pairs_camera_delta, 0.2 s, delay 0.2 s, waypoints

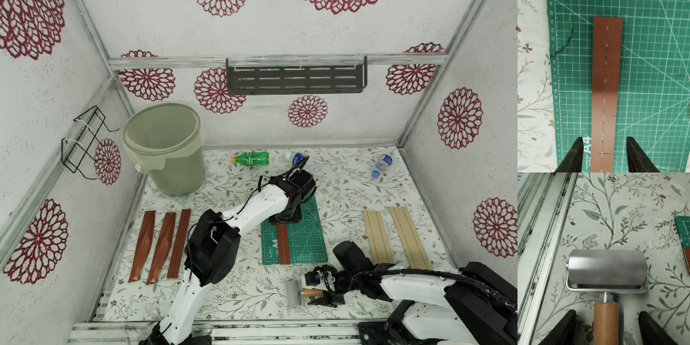R 157 362 812, -73 47 50, -6 -77 63, 60. L 81 157 907, 1 43 90, 100 -7 2, 39. Camera 878, -2 -64 -77

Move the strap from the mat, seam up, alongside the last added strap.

R: position x=+0 y=+0 z=-2 rotation rx=+0.0 ry=-0.3 rz=-0.2 grip=+29 | L: position x=+0 y=+0 z=+0 rotation rx=-0.4 ry=+0.3 rz=+0.0 grip=+17
